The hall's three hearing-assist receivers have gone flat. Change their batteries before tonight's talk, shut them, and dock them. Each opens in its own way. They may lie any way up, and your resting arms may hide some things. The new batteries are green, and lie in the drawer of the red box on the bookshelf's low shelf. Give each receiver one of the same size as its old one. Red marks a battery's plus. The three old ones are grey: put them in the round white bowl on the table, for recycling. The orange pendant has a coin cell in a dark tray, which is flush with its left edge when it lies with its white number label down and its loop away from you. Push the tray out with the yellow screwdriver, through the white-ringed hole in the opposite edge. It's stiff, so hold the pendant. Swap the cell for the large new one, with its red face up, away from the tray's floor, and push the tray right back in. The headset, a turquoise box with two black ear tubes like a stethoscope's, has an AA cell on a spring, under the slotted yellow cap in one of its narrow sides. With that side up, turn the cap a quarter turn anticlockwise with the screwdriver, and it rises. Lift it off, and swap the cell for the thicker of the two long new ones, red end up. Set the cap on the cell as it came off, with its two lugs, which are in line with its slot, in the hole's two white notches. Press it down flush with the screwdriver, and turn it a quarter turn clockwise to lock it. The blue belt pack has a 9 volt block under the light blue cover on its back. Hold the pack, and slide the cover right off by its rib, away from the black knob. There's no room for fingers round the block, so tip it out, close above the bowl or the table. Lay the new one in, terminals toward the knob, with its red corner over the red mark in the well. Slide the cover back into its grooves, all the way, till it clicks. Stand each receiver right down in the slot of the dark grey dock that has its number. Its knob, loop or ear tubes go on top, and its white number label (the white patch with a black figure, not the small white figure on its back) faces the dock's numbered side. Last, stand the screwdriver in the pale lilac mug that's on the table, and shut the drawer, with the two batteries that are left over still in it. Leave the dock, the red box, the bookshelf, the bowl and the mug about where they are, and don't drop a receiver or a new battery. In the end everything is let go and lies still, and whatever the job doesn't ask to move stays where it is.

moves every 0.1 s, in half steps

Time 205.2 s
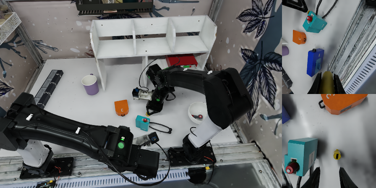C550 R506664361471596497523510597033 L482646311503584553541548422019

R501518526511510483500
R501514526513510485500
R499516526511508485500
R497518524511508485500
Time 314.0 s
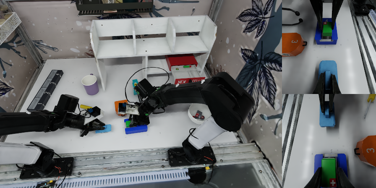C550 R482667347440580491488502599026 L451667343581558510513499401008

R502512508
R502510508
R501508510
R502508508
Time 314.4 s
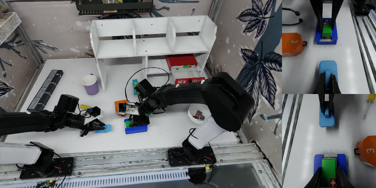C550 R482667348440580491488501599026 L451667343581558510513499401008

R504510508
R504508508
R502508506
R502506504
R502504504
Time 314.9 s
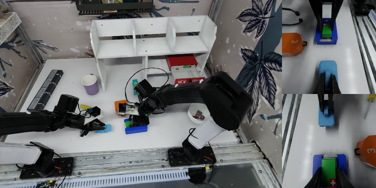C550 R482668348440580491488502599026 L451667343581558510513499401008

R504502504
R502502504
hold
hold
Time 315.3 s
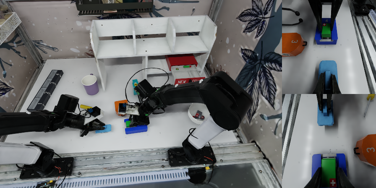C550 R482668348440580492488502599026 L451667343581558510513499401008

hold
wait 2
R500502500
R500506500
R500508500
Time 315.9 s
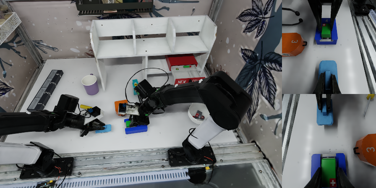C550 R482668348441580492489501599026 L451667343581558510513499401008

R500510498
R500510498
R500510500
R500506500
